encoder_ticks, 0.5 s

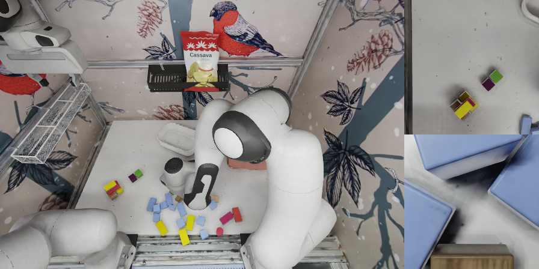R joints 31 25 18 -147 -42 168 -12, 227 43 17, 0 -1 -100, 57 82 0, 37. L joints 2 -34 4 -116 2 80 52, 339 353 578, -3 0 -100, -1 -100 0, 78. Camera -120 -58 881, 65 0 -76, -1 -100 0
2400,2338,2248,374,1568,3965,1915,37,2075,1662,2091,728,2074,2963,2634,78

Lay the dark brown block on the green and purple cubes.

2402,2340,2246,375,1567,3968,1916,32,2075,1662,2091,728,2074,2963,2634,78
